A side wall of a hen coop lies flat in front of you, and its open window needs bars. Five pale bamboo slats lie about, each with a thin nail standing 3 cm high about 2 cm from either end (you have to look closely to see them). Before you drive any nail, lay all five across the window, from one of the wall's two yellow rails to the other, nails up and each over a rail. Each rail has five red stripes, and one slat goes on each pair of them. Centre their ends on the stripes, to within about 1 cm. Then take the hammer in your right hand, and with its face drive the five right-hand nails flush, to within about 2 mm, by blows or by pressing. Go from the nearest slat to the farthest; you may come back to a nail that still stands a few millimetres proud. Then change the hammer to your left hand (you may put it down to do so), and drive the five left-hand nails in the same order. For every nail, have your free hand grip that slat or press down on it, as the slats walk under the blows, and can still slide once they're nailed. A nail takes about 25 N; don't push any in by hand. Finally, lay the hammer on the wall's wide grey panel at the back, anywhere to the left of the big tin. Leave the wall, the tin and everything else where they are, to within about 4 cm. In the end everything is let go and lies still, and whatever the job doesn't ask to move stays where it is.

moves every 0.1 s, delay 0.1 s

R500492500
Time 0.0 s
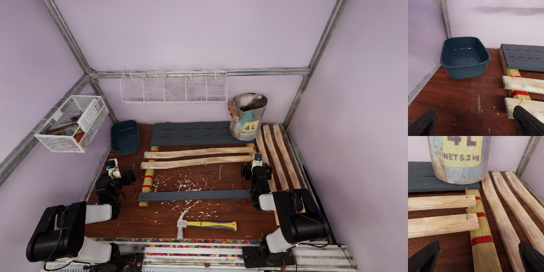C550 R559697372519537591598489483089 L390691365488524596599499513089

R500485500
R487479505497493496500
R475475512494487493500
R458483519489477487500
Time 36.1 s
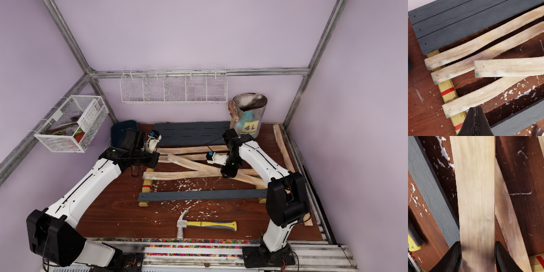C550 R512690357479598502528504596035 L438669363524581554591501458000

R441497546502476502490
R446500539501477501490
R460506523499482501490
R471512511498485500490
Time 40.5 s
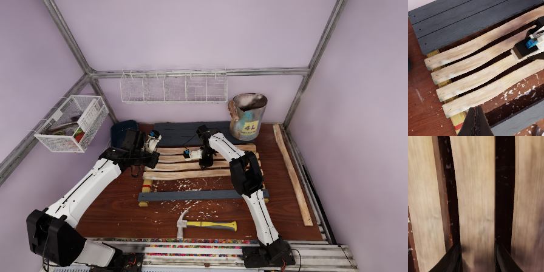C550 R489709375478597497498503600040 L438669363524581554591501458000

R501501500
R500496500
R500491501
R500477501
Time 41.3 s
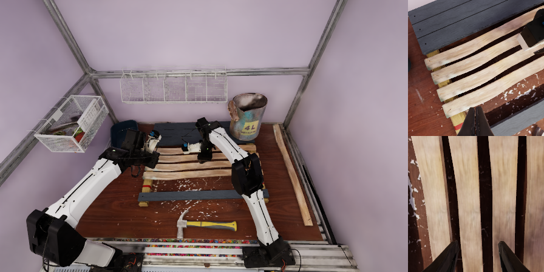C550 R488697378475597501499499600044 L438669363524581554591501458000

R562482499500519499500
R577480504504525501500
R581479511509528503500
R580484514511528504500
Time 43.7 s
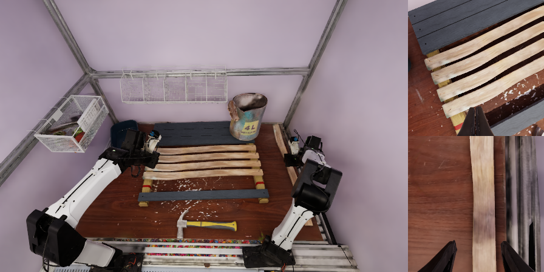C550 R608707381503588548600496500049 L438669363524581554591501458000

R508510502
R507511500
R507511500
R505509499
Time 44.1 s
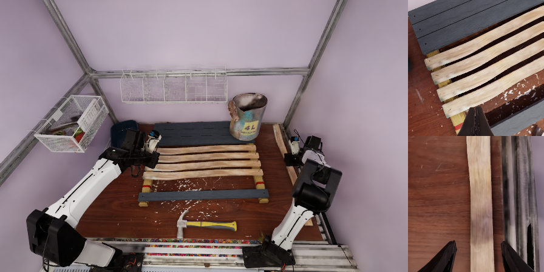C550 R609708382505587549600495499049 L438669363524581554591501458000

R504506499
R503502499
hold
hold
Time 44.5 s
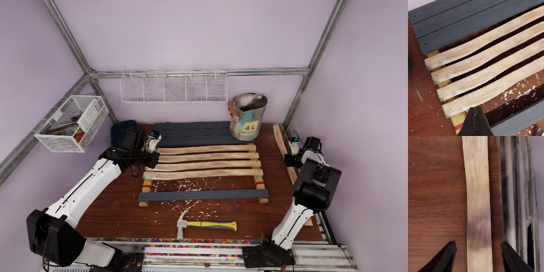C550 R610709382506588548600494498049 L438669363524581554591501458000

hold
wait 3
R499509500
R499518500
R499523500
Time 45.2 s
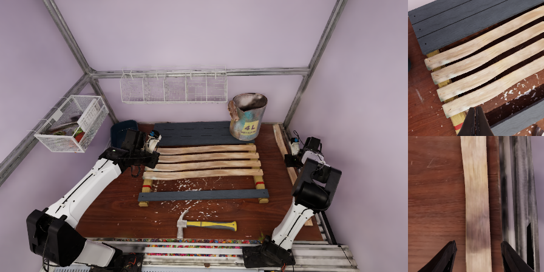C550 R610710382506588548600495498049 L438669363524581554591501458000

R500523501
R501511504
R502501506503500499500
R501501503
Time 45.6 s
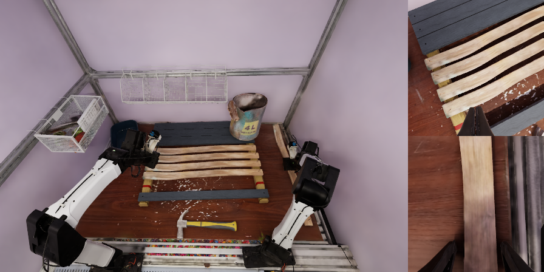C550 R610717381506588547600495497049 L438669363524581554591501458000

hold
hold
hold
hold
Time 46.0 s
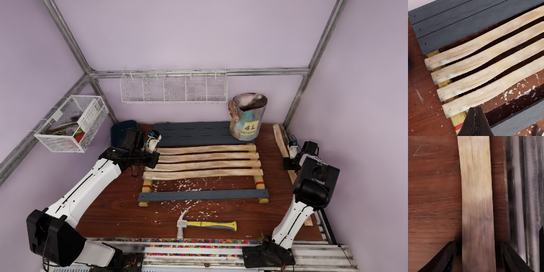C550 R611717382506587548600495497049 L438669363524581554591501458000

R499501500
R498501500500499501460
R499501500500499501460
R498500500500499501466
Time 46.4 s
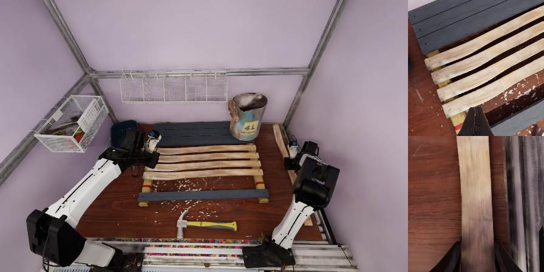C550 R611717382506587548600495497035 L438669363524581554591501458000

R498499500500499500465
R498493500500500500465
R498487500
R497473502
R496458503
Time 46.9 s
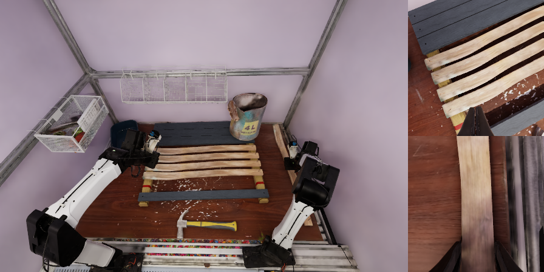C550 R611717382506587548600495497035 L438669363524581554591501458000

R494445500500501500490
R494434496
R492430483503501498490
R490428474505500496490
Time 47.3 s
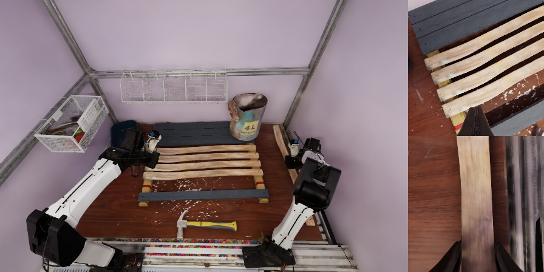C550 R609710379503590543600498496035 L438669363524581554591501458000

R486435455506498496490
R481447437504496497490
R480458424503495497490
R478462422503493497490
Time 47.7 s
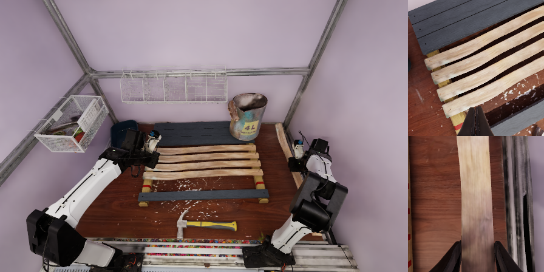C550 R604696364504589545600497496035 L438669363524581554591501458000

R469465430504488497490
R462467437504484498490
R448472451504477498490
R438478459503471499490
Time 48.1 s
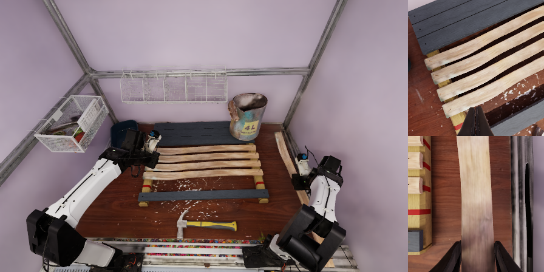C550 R596688340503589545600496501035 L438669363524581554591501458000

R427484471503466500490
R419487480503462501490
R414490490503460501490
R415492495503461501490
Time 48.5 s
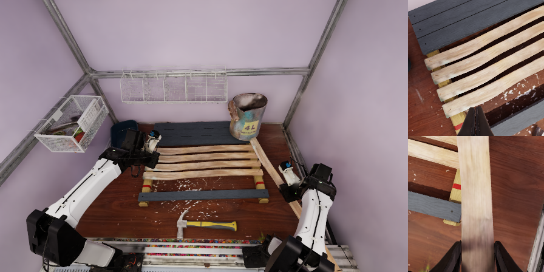C550 R576685331489589544595496532035 L438669363524581554591501458000

R417494502504464501490
R420496507504466501490
R423496512504469501490
R427496517505471501490
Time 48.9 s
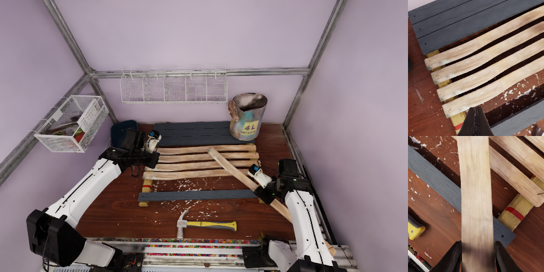C550 R547686331470589533572498570035 L438669363524581554591501458000

R430496523506473501490
R429492528508473502490
R427488535511473503490
R425487538511472504490
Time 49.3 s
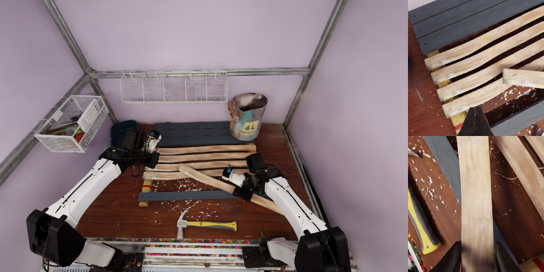C550 R524692333461591516544503590035 L438669363524581554591501458000

R424489538511471505490
R423490537510470506490
R432494531509473506490
R442498524508476507490
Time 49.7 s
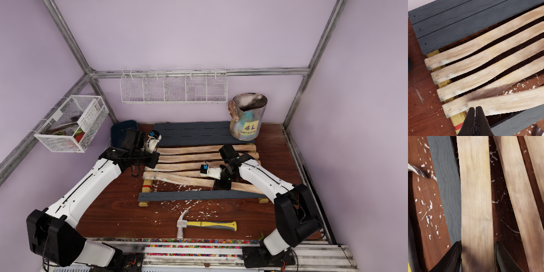C550 R502696343458590506517501599035 L438669363524581554591501458000

R461504515507483507490
R475508509506489506490
R483504506506493506490
R486501504506494506490
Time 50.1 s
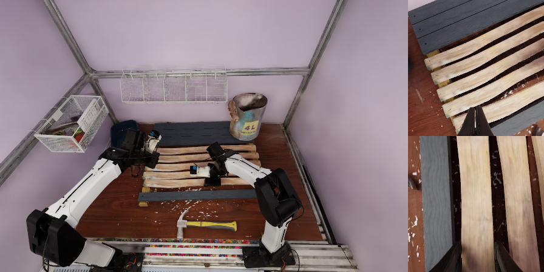C550 R492703348456590502503499600035 L438669363524581554591501458000

R488496501505495506490
R488492500504495505490
R489489500503496505490
R489488500503496505490
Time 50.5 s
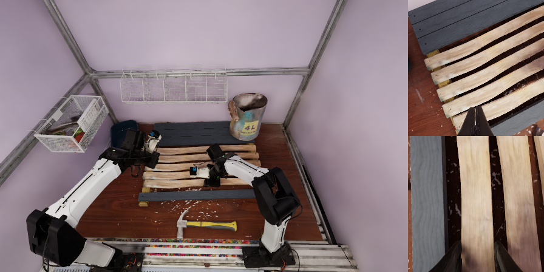C550 R492705348455589503502497600035 L438669363524581554591501458000

R490488499502496505490
R490488499502496504490
R491489499502496504490
R493490501502497503490
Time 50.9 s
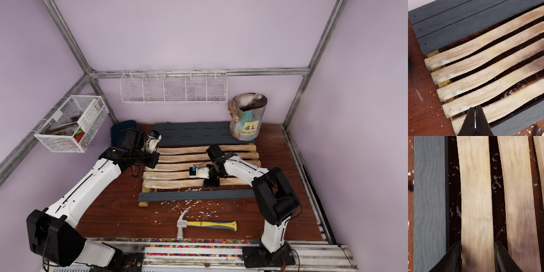C550 R491705348454589503500497600035 L438669363524581554591501458000

R495490502502499503490
R497491504
R499493503
R499494503
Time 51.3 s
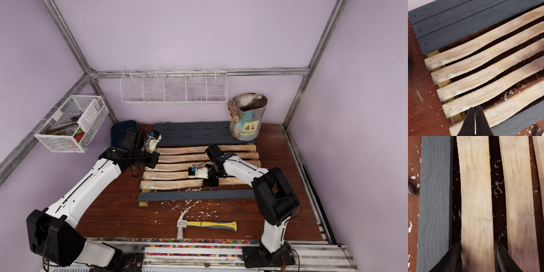C550 R489704348452588502498497600035 L438669363524581554591501458000

R500495502
R500496501
R501496501
R501497501
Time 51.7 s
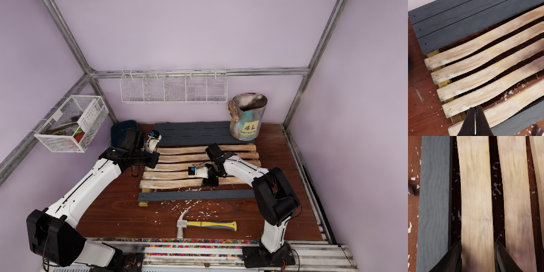C550 R489703348452587503498496600035 L438669363524581554591501458000

hold
hold
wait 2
R500509500
R498517500
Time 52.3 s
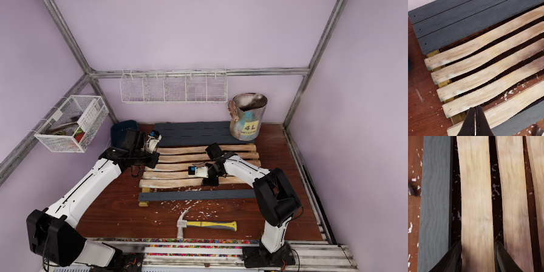C550 R489702348451587504498495600035 L438669363524581554591501458000

R499523500
R501530497
R502528495497501498490
R502525495497501497490
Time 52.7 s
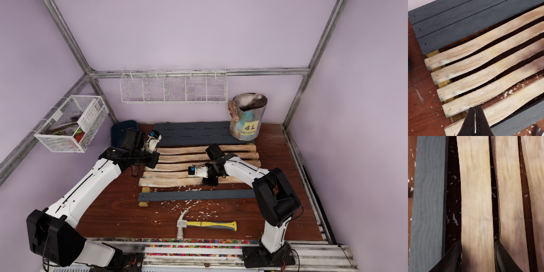C550 R488704350449586506498492600035 L438669363524581554591501458000

R502521495497501497490
R502519495496501497490
R503520494496501497490
R503520493495501496490
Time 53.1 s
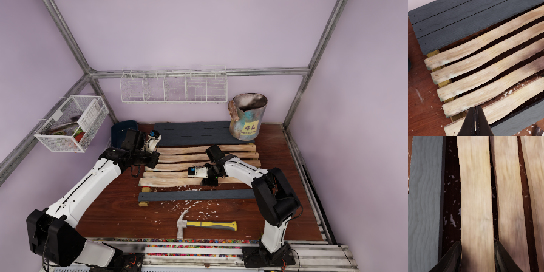C550 R488705350449586507499491600035 L438669363524581554591501458000

R503518493496500497514
R502511496497500497509
R503504498498500499508
R502501499
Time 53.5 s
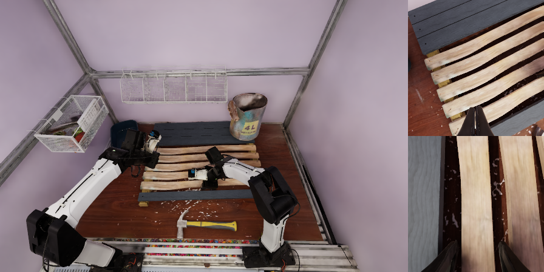C550 R488708349451587505499493600044 L438669363524581554591501458000

R502495499
R502489499
R503473501
R502457503
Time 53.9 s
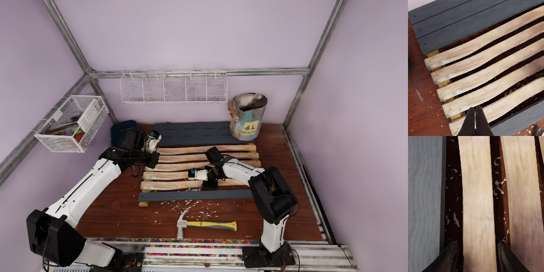C550 R489708348451587504499495600044 L438669363524581554591501458000

R501448499501501501500
R502445491501501502500
R500458467500504506500
R496472449500505510500
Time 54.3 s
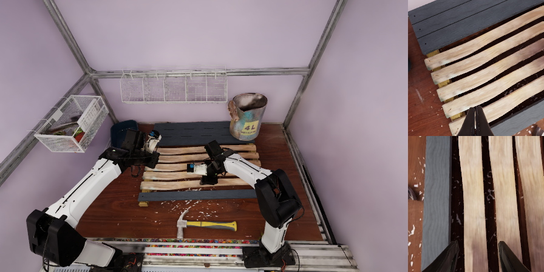C550 R488696349450586506500493600044 L438669363524581554591501458000

R489492428498506513500
R482503423496507515500
R472510428493506516500
R466513435491505517500
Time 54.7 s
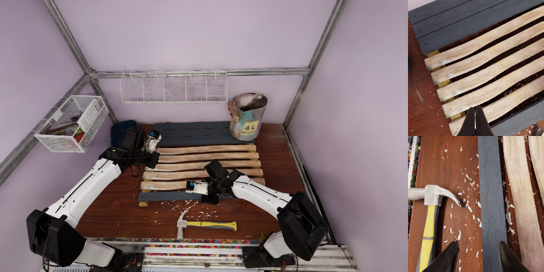C550 R485698319442581501502500600044 L438669363524581554591501458000

R466515451491505516500
R468517462492505514500
R475510484496505512500
R481508499499505509500
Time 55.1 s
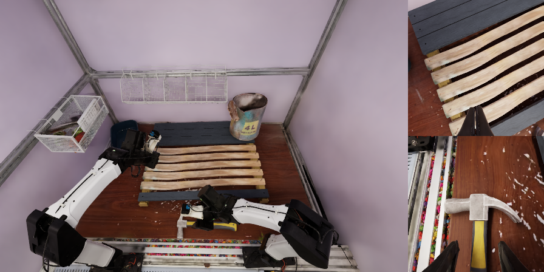C550 R478707302436576493502510599044 L438669363524581554591501458000

R488501508501504507500
R491496509502503506500
R494494507502502505500
R496496505502501503500
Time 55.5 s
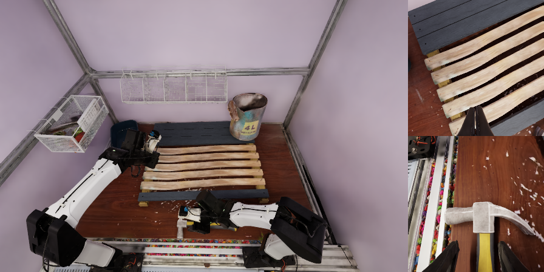C550 R475708302432573494504511599044 L438669363524581554591501458000

R499498504
R499498504
R500499503
R500499503
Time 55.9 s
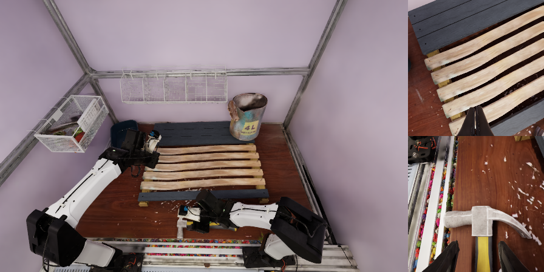C550 R474708302430572495504511599044 L438669363524581554591501458000

R501500502
hold
hold
hold
